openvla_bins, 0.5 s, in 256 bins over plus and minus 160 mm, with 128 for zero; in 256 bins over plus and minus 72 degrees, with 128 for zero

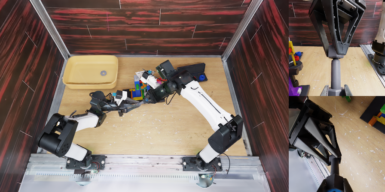R 10 20 828, -66 39 64, 59 -27 76, 21. L -38 41 862, 100 -5 1, 4 86 -50, 20. Camera 981, -1 -49 -87

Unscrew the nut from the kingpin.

128 127 128 192 91 64 36 128 128 128 128 128 128 0
